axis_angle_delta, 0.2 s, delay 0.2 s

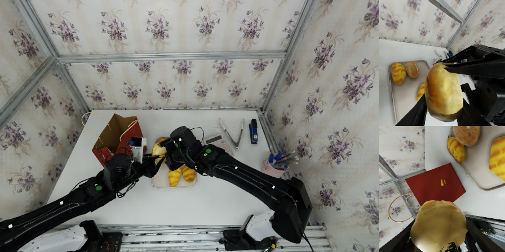R 269 29 245, 48 66 -58, -55 -29 -78, 71. L 252 45 241, 70 -65 -29, -48 -74 47, 39. Camera -136 -67 862, 66 -1 -75, -2 -100 0

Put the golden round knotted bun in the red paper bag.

right position: -0.3 -0.4 -0.1; rotation: -0.85 0.52 -0.07 0.6; gripper: 9.5
left position: 0.2 0.0 0.7; rotation: -0.86 -0.27 0.44 1.9; gripper: 2.3
